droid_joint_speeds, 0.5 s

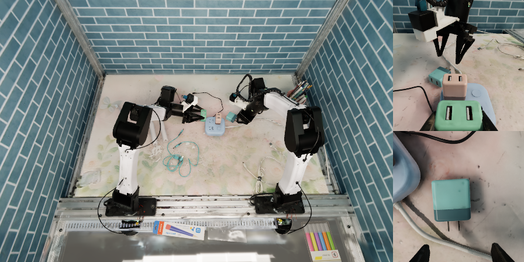R joints 10 115 81 -42 -13 -41, 414 -193 51, 20 26 -94, 79 -61 0, 61. L joints -17 129 76 15 73 36, 402 6 97, -8 -98 -18, -100 7 3, 41. Camera -157 50 930, 49 -2 -87, -2 -100 1

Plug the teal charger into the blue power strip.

[0.00, 0.00, 0.00, 0.00, 0.00, 0.01, 0.33, 0.00, 0.00, 0.00, 0.00, 0.00, 0.00, 1.00]
